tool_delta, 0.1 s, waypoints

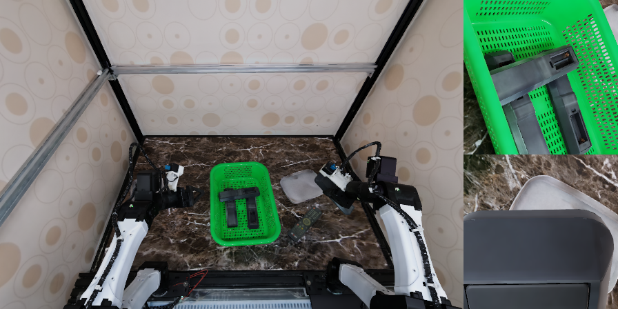R 351 633 386, -30 77 57, 66 -26 70, 47. L -131 667 382, 65 55 53, 74 -60 -30, 72. Camera 881, 1 76 65, 100 -1 0

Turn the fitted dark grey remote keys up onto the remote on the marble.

R542477500498523485455 L508519507490498481501
